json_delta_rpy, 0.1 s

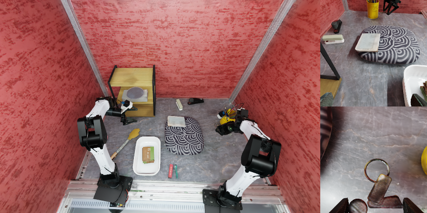R 410 -340 85, 39 28 -88, 53 -84 -3, 59. L 362 249 205, 22 -91 -36, -97 -23 -1, 87. Camera -118 13 883, 64 10 -76, 14 -99 -1

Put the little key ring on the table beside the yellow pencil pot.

{"right": {"position": {"x": -1.4, "y": -6.7, "z": -3.7}, "rotation": {"roll": 0.0, "pitch": -0.1, "yaw": 0.6}, "grip": 0.52}, "left": {"grip": 1.00}}
